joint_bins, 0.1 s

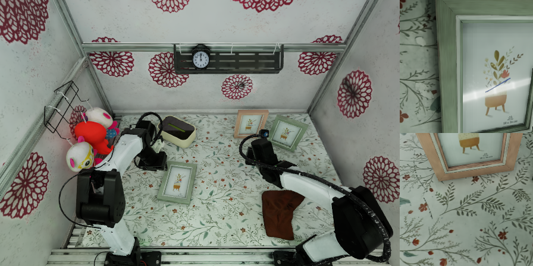R joints 27 87 50 -4 21 26, 394 -173 138, 80 -1 -60, -10 -99 -11, 44. L joints -7 100 78 -63 14 1, 329 229 110, 6 -25 -97, -14 -96 24, 44. Camera -124 59 886, 64 0 -77, 0 -100 -1

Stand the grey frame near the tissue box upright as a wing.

138 138 145 108 121 141 122 128 128 128 128 128 128 123
